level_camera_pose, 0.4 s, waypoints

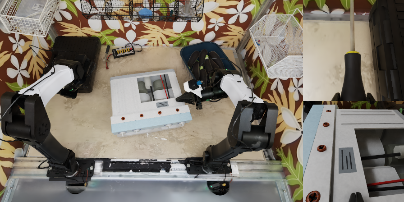R 126 653 361, -93 37 -4, -5 -3 100, 0. L -397 709 431, -61 78 12, 6 -11 99, 28. Camera 834, 1 88 48, 100 -1 0
R532663340407537496495497600000 L401677358439578512506489599028

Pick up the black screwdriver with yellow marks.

R533668339410543493493500600000 L402696348434573518510484598000
